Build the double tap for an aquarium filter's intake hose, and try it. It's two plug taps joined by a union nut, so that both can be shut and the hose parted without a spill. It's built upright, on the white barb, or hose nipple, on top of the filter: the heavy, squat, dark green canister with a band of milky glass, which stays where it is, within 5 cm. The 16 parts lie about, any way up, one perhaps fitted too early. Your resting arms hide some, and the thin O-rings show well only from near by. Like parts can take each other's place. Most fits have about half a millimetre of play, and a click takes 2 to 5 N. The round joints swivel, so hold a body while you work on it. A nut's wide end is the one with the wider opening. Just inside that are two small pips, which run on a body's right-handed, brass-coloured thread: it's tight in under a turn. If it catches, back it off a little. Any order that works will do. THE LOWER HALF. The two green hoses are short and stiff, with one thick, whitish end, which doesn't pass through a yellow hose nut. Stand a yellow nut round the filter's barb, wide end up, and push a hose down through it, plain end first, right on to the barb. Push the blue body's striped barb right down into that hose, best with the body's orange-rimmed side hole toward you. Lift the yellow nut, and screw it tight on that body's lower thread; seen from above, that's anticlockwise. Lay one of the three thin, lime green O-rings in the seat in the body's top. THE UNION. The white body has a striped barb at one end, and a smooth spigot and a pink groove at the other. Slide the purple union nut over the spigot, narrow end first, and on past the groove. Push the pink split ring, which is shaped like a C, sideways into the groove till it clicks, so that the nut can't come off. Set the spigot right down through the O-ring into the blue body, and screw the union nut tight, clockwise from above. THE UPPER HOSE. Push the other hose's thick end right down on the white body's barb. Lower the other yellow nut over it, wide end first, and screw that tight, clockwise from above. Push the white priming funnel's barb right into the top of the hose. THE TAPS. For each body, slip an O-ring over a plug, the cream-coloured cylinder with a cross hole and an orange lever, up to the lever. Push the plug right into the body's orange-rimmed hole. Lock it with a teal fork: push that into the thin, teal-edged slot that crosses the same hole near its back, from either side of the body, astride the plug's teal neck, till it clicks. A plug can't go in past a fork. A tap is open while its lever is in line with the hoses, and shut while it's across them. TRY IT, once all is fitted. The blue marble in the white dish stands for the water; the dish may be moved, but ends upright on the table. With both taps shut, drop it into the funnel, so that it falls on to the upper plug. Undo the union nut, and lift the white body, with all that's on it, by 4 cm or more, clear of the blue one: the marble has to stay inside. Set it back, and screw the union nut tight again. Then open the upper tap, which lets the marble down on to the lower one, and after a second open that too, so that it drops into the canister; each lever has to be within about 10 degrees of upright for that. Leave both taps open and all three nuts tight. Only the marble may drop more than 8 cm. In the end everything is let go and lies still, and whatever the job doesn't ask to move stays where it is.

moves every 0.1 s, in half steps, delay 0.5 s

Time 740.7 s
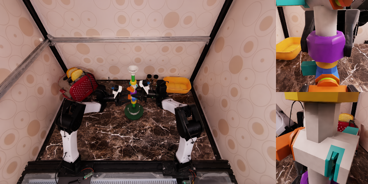C550 R491659383401504513513500599040 L487671382600500507507500400046

R515520512490548499490 L497494509499452497490
R518522510491548497490 L497494509498452499490
R519524511491548497490 L495494509498452499490
R519524511491548497490 L495496509498452499490
R517524506491544497490 L496500505496454499490
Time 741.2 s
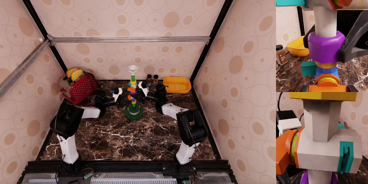C550 R491659383406505535535500594040 L487671381596500529529500404046

R516524502492540497490 L499500502496458499490
R515524501492532497490 L499500502496468499490
R513518498494522498490 L499502502498478499490
R510514495496516499490 L502502501498484499490
R509508493498512499490 L503502497497488501490
